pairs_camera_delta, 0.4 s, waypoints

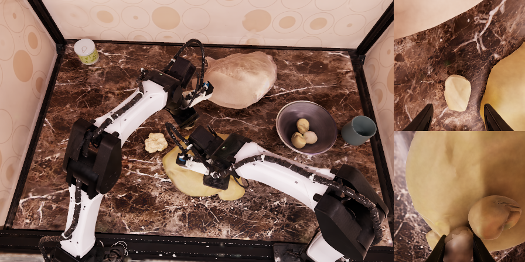R 53 125 825, -7 31 95, 24 -92 32, 32. L -33 -48 906, 23 27 94, 54 77 -35, 63. Camera 866, 0 -42 -91

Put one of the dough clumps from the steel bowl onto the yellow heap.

R: position x=+3 y=+1 z=+2 rotation rx=+0.2 ry=+0.7 rz=-0.4 grip=-2 | L: position x=+0 y=+0 z=+0 rotation rx=+0.1 ry=-0.1 rz=+0.1 grip=+1
